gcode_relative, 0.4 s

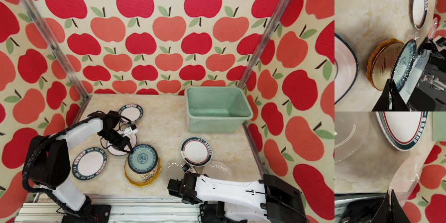R 107 -239 67, 36 -48 -80, 47 -65 60, 5. L 256 128 95, -26 -60 -75, -40 -64 65, 5. Camera -54 -55 793, 63 0 -77, 0 -100 0

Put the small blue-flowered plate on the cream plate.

T1 G91 G1 X0.0 Y0.0 Z0.0 A0.0 B0.0 C0.0 S0.0
T2 G91 G1 X0.4 Y0.5 Z0.3 A-0.2 B-0.4 C0.0 S0.0
